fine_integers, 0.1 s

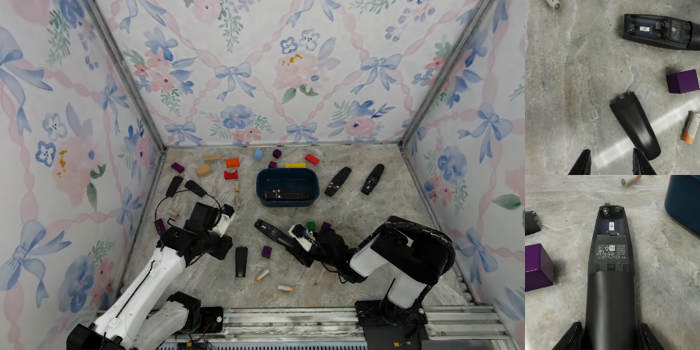R 227 -31 17, 50 70 -50, 81 -58 0, 39. L 200 194 116, 35 -30 -89, -52 -85 8, 33. Camera -118 68 882, 61 0 -80, -3 -100 -2
22664,-3065,1664,-21221,-10935,-12205,3927,20036,19422,11610,27666,-7512,6377,3343

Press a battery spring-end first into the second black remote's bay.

22671,-3062,1666,-21225,-10923,-12201,0,18275,17204,10518,28977,-9365,5169,3282
